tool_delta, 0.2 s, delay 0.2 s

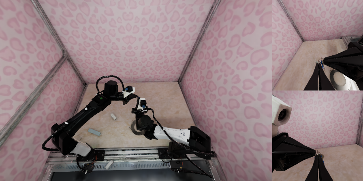R 11 566 384, -6 -13 99, 98 18 8, 2. L -12 561 408, 92 32 22, 16 20 -97, 1. Camera 888, -1 77 63, 100 1 0

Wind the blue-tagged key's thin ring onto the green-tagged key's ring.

R497501500500500499498 L500500500500500500499
